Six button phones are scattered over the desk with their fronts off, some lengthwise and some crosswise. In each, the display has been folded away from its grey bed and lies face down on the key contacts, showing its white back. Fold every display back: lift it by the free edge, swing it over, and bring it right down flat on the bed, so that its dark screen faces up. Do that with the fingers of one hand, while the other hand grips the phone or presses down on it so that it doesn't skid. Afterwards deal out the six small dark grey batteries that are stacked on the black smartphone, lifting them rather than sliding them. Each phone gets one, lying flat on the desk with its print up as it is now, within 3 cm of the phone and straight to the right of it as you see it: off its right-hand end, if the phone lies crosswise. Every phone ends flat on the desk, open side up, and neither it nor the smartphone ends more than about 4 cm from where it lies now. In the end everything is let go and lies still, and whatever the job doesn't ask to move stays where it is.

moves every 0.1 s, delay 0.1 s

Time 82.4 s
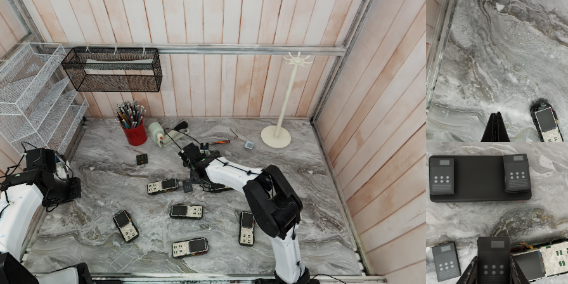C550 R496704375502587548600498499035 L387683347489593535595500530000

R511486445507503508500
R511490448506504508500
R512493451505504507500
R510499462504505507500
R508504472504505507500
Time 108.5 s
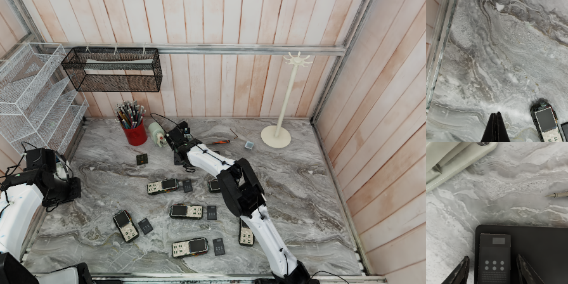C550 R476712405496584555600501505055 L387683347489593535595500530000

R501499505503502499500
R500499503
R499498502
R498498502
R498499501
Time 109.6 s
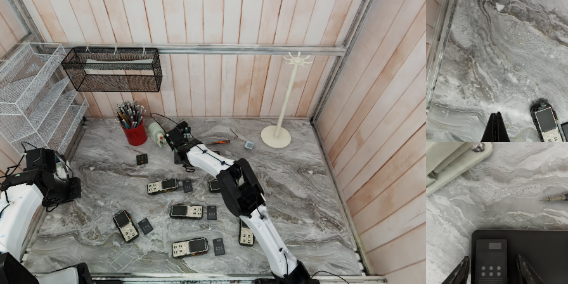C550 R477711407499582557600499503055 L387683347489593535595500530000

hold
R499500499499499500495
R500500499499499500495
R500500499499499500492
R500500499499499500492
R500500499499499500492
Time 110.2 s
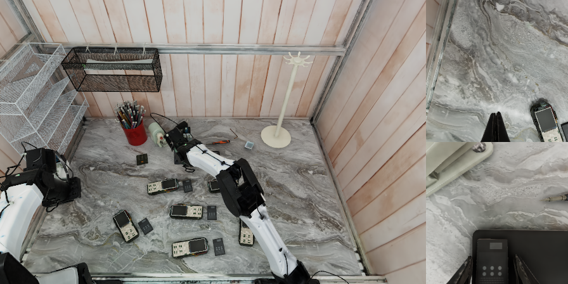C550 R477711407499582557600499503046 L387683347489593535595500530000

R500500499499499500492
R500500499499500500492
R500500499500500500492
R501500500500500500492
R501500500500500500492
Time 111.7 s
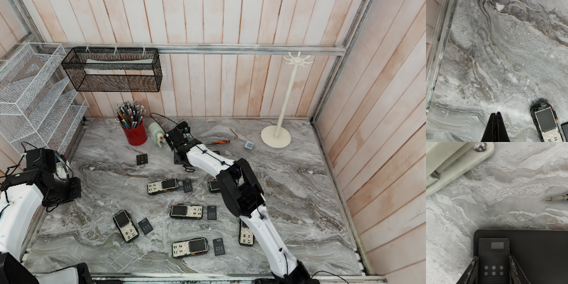C550 R477711406498582557600500504035 L387683347489593535595500530000

R502456495503495504500
R510461494504496504500
R526471487504496503500
R536478484505496504500
R546479484506495504500
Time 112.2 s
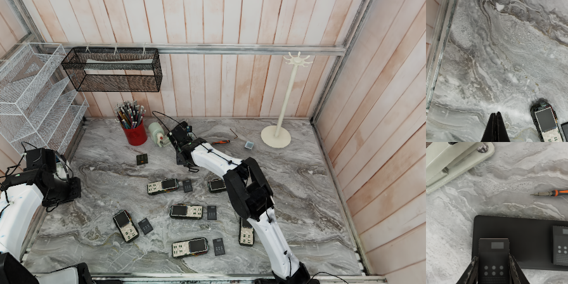C550 R481705400495583555600500509035 L387683347489593535595500530000

R548474487509495506500
R546471489511494506500
R544472488511493506500
R543475487511493506500
R544478486510492505500
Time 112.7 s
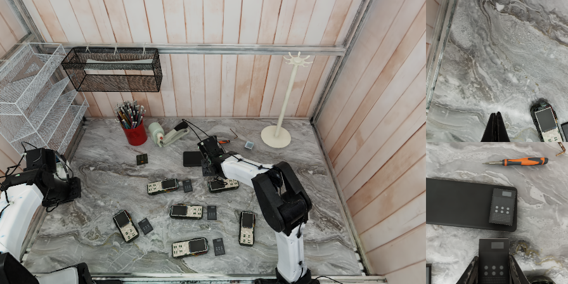C550 R506705388493583555599500513035 L387683347489593535595500530000

R545481485510492504500
R545482486510492503500
R542485487510492503500
R539487488509492502500
R528492492509492502500
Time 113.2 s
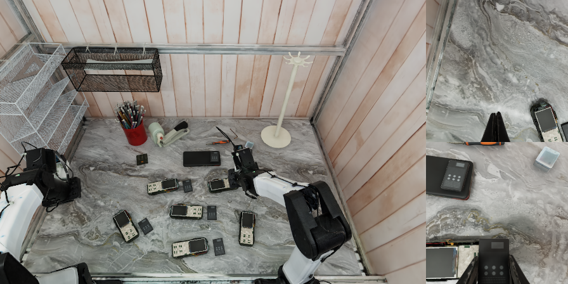C550 R528705378489581558599501517035 L387683347489593535595500530000

R519497495509492502500
R508510499505493501500
R501520500502494501500
R496515507501497500500
R494512509499501499500
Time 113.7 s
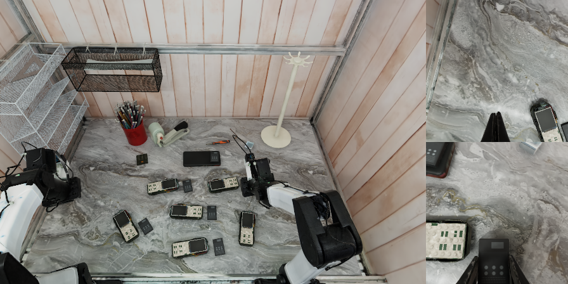C550 R537711373487581558598500521035 L387683347489593535595500530000

R492505509500501499500
R490499510501501500500
R496498510
R503498509500503501500
R504498507500503501500
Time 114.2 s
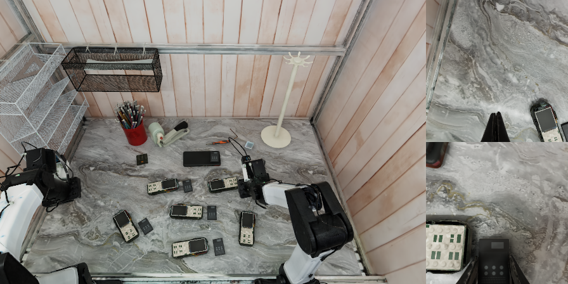C550 R535715374488583555597499523035 L387683347489593535595500530000

R502498506
R502498504
R501498504
R501498504
R501498504
R501498504
R501499503
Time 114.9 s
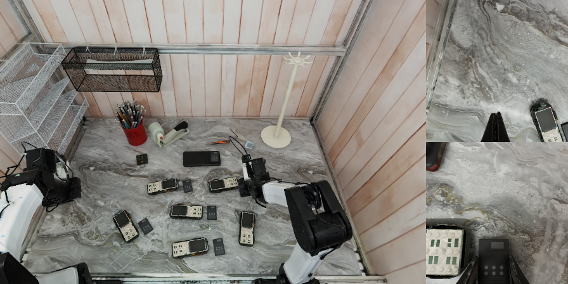C550 R536715375488583555598500521035 L387683347489593535595500530000

R501499502
hold
hold
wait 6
R499499501501500500514
R499499501501500500509
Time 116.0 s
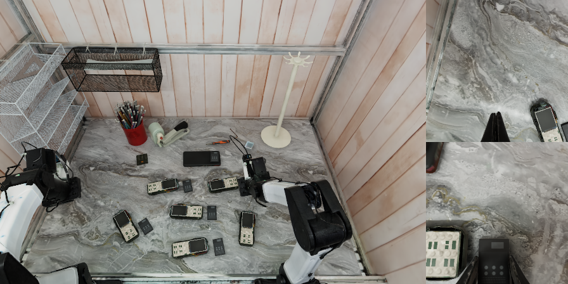C550 R536715375489583555598500520037 L387683347489593535595500530000

hold
hold
hold
hold
hold
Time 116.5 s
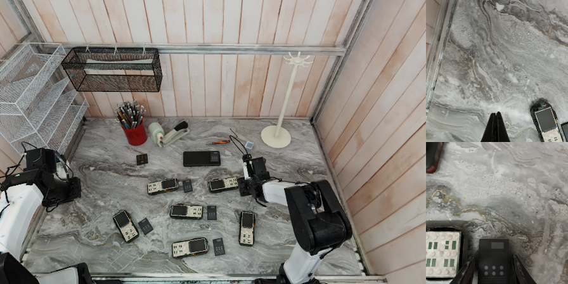C550 R536715375488583555598500520044 L387683347489593535595500530000

R500487502504500500500
R500475504506501501500
R497468503507500502500
R494465500506499502500
R491479499500499500500
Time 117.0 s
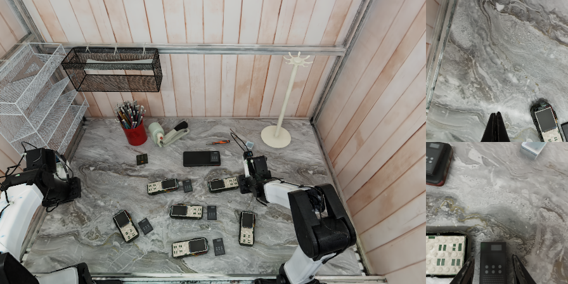C550 R536709377488579560598500520044 L387683347489593535595500530000

R489494499494500499500
R484499506492501499500
R480502510491503499500
R475502514490504499500
R473501516490506499500
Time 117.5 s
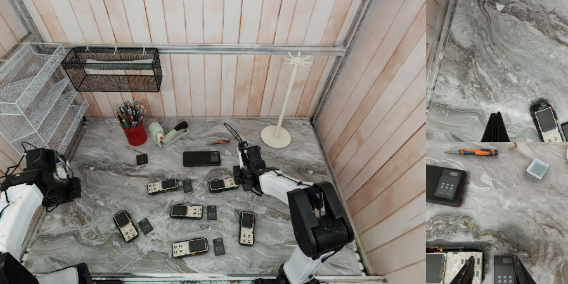C550 R529703383487579559598501519044 L387683347489593535595500530000

R473502518489507499507
R474504517487507498507
R475507515486507497506
R475509513485507497500
R476511511485507496500
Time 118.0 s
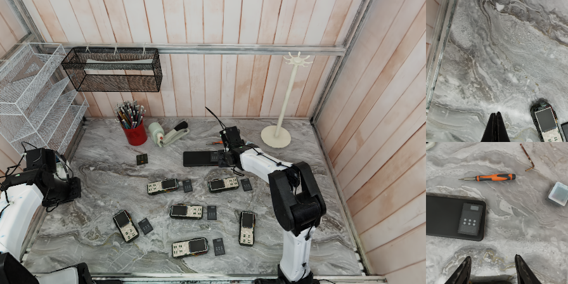C550 R516700397489583554599504513052 L387683347489593535595500530000

R477512510484507496500
R479515508484506495500
R482517505485506495500
R489522498486505494500
R494526493487504494500
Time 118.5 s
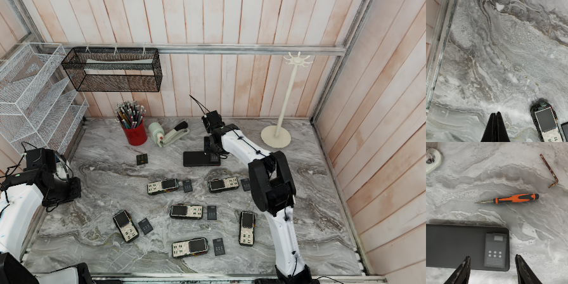C550 R504700408493588546600506505052 L387683347489593535595500530000

R499528489488502494500
R502528488489501494500
R507524490491502495500
R510521492492502495500
R509516493494502496500
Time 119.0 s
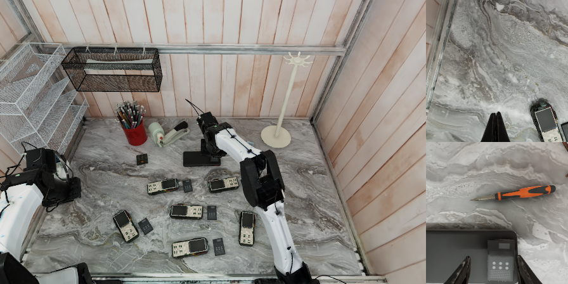C550 R502708409497592538600503502052 L387683347489593535595500530000

R508512494495501496500
R506510494495500497500
R506508494496500497500
R506508493496500497500
R506509493496500497500
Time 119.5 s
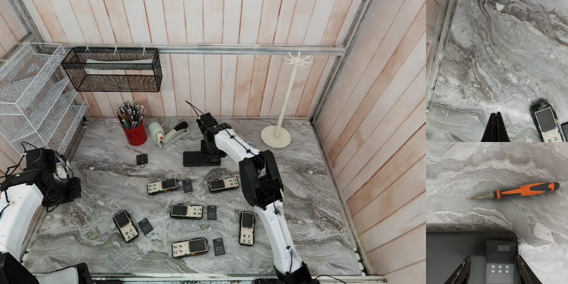C550 R503709409498593537600502501052 L387683347489593535595500530000

R506509493496500497500
R505508493496500497500
R505507494496500497500
R503505496497500498500
R501502499
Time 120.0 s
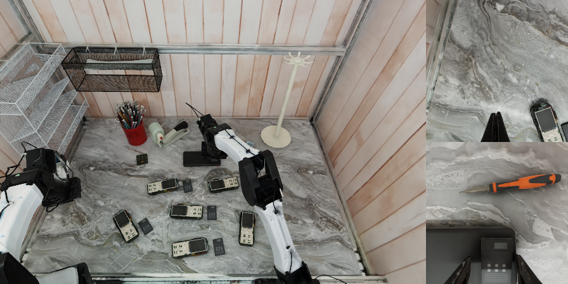C550 R504712407500594534600500501052 L387683347489593535595500530000

hold
hold
hold
hold
hold
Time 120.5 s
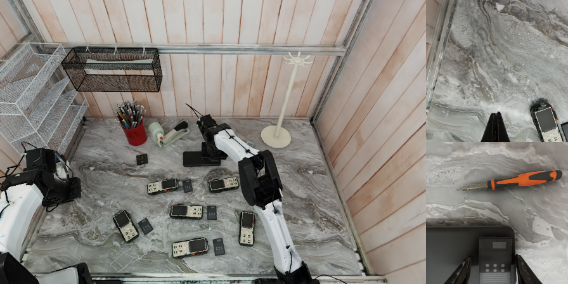C550 R504712406500595533600499501052 L387683347489593535595500530000

R499499501501500500478
R499499501501500500478
R499499501501500500488
hold
hold
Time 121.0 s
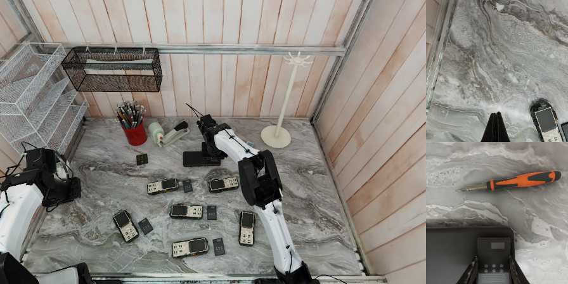C550 R504712407501594533600499501034 L387683347489593535595500530000

hold
R500499500501500501506
hold
hold
hold
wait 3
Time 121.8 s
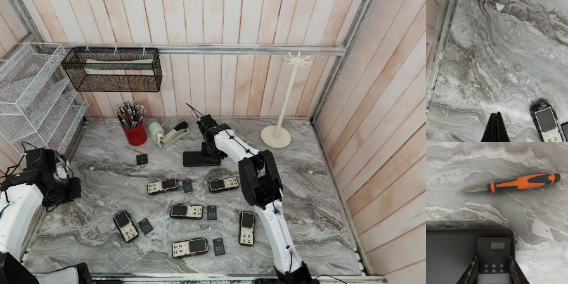C550 R504712407500594534600500500034 L387683347489593535595500530000

hold
hold
R499484500501500501500
R498468501504500502500
R499461501504500502500
R500455501504500503500
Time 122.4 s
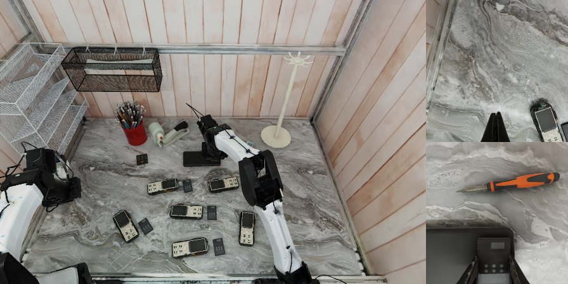C550 R504711407500594534600499500034 L387683347489593535595500530000

R503459496505500503500
R506467491505501503500
R514476476504501502500
R519483469504502502500
R524485462505503503500
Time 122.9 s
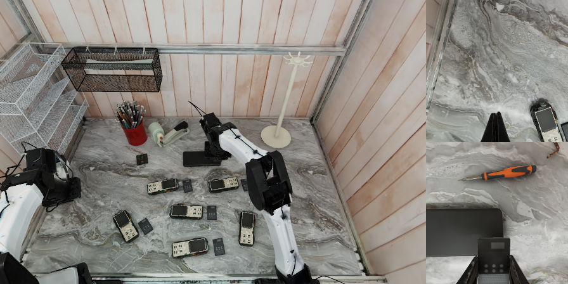C550 R508704399500594534600499501034 L387683347489593535595500530000

R525483462507503504500
R526482463508504505500
R525483465509504505500
R525486464509505504500
R525489463508505504500
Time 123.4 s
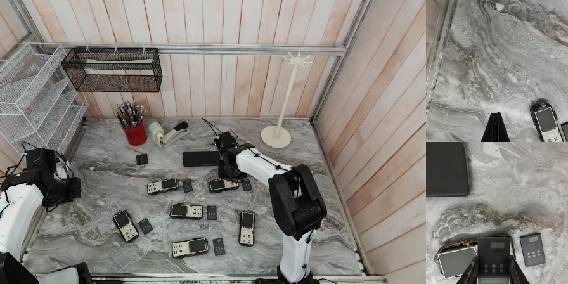C550 R521703376501594533600500498034 L387683347489593535595500530000

R526490462507505503500
R527490462507505503500
R530493458505505502500
R532496454503504500500
R529499452502502501500
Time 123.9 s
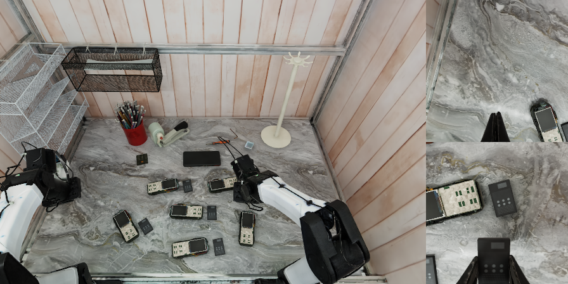C550 R533703354500593536600502494034 L387683347489593535595500530000

R526500451501500502500
R525502453
R523504456499500501500
R517507469500500501500
R512510478502499501500
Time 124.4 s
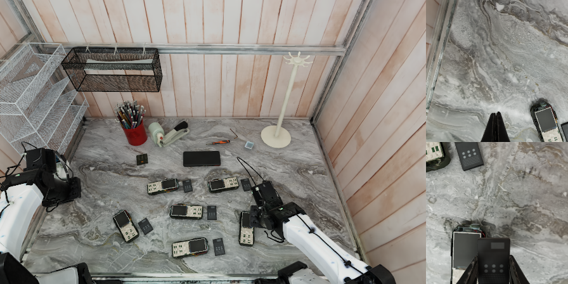C550 R545705335499592539599505491034 L387683347489593535595500530000

R507518487499499500500
R503523492497499499500
R499519501499500499500
R498514506502501499500
R493503514504501499500
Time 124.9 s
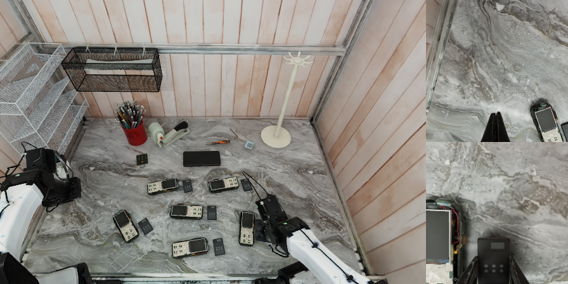C550 R548714327501594534599502490034 L387683347489593535595500530000

R489495521504501500500
R494496515500502499500
R499497509498504499500
R501498504499503499500
R500500500500500500500
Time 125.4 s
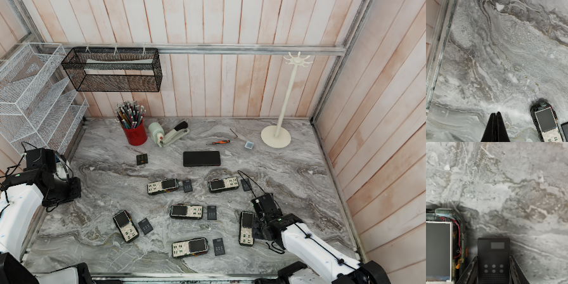C550 R547715330503594535600500490035 L387683347489593535595500530000

R500500500
hold
hold
R500500500500500500514
R500500500500500500509
hold
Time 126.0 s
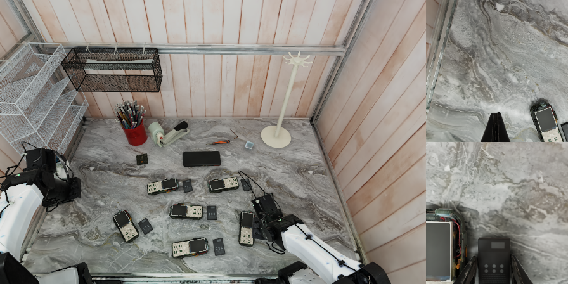C550 R547715330503593535599501490042 L387683347489593535595500530000

hold
hold
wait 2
R499492501502500501500
R498484503504500502500
R499476504504500502500
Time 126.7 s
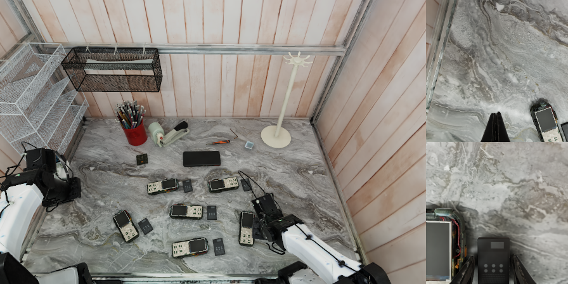C550 R547715330503593536599501490044 L387683347489593535595500530000

R499471504503501502500
R505468508502504501500
R512467510501508501500
R527469514498516499500
R537471517496522499500
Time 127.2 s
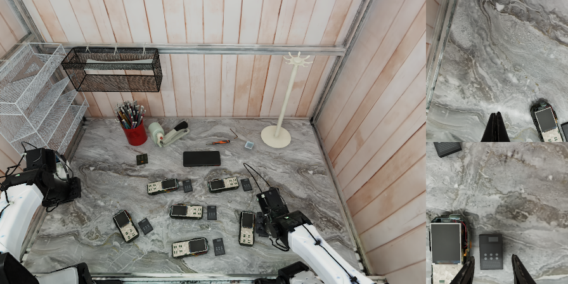C550 R550705332504592538599502484044 L387683347489593535595500530000

R545467522496527499500
R549462525497530499500
R548459525499530500500
R547458525501530499500
R539467519501525499500
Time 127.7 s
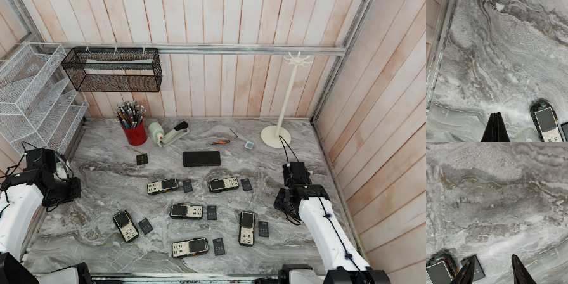C550 R569693341517594530585501448044 L387683347489593535595500530000

R532474513500521499500
R520483506500514499500
R513487504500509499500
R507491502500506498500
R506492503501504498500
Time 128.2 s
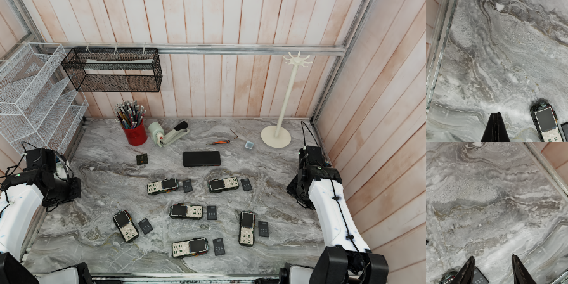C550 R578686345522594525573501431044 L387683347489593535595500530000

R505491503502503498500
R505491504502503498500
R505491504502502498500
R505491504502502498500
R504492504502502498500
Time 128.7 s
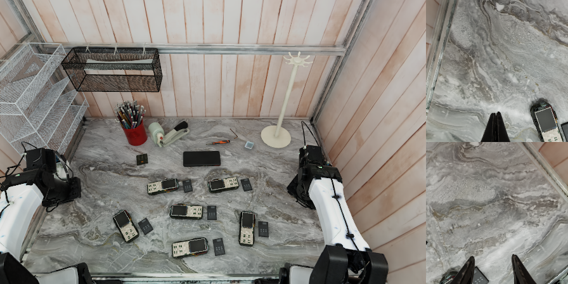C550 R579685345523594524572500430044 L387683347489593535595500530000

R503496502
R502499501
hold
hold
hold
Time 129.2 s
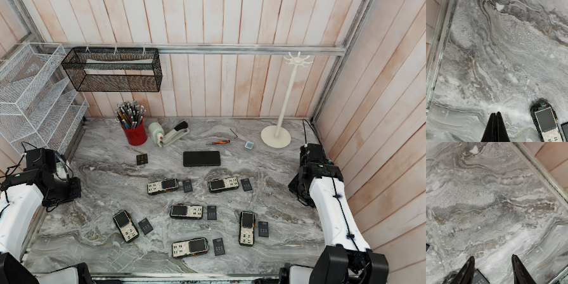C550 R580684346525594525571500429044 L387683347489593535595500530000

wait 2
R499500500500500500540 L500500500500500500540
R499500500500500500540 L500500500500500500540
R500499500500500500532 L500500500500500500540
R500499500500500500512 L500500500500500500540
R500500500500500500506 L500500500500500500540
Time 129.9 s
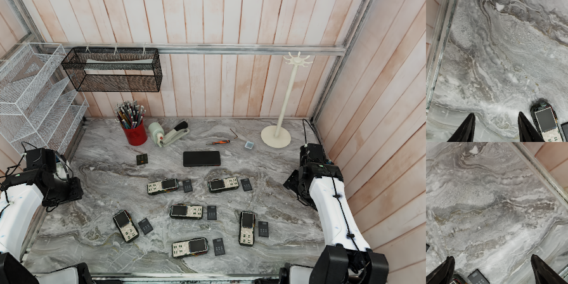C550 R580684346525593525570500429091 L387683347489593535595500530057

L500500500500500500527
L500500500500500500512
hold
hold
hold
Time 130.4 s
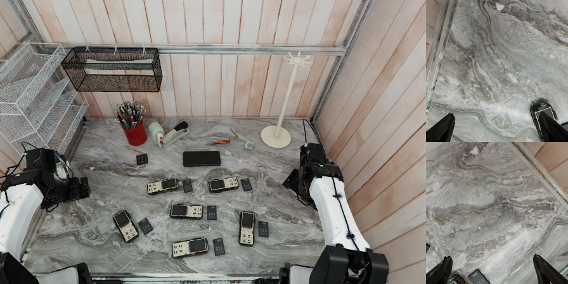C550 R580684346525593525570500429094 L387683347489593535595500530093

hold
hold
hold
hold
hold
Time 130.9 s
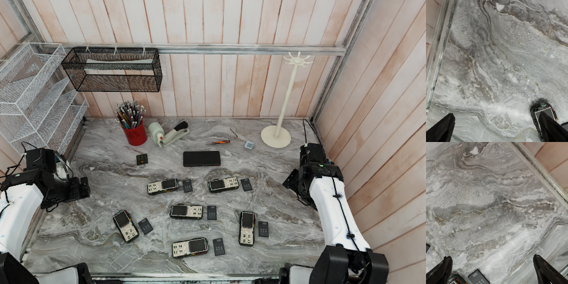C550 R580684346525593525570500429094 L387683347489593535595500530093

hold
hold
hold
hold
hold
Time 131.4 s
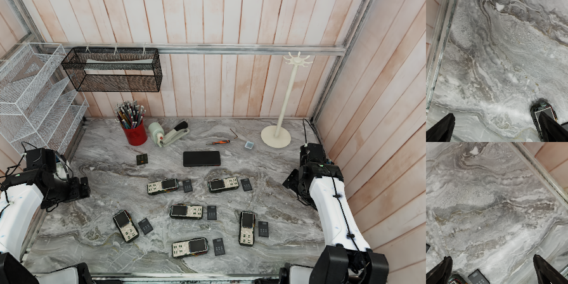C550 R580684346525593525570500429094 L387683347489593535595500530093

done
